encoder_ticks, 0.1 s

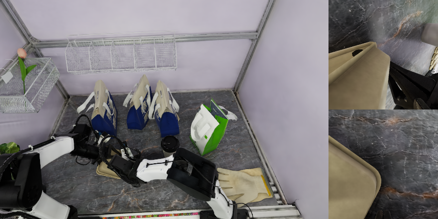R joints 67 119 72 -11 29 37, 263 101 21, 62 23 -75, 35 -94 0, 0. L joints -3 93 49 -41 47 -7, 261 164 68, 1 -74 -67, 4 -67 74, 62. Camera -88 -67 824, 64 -1 -77, -4 -100 -2
2813,3402,2866,1925,2374,2471,0,2018,3104,2608,1578,2588,1964,62

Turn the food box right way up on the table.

2814,3402,2855,1925,2379,2473,0,2022,3102,2604,1585,2579,1964,62
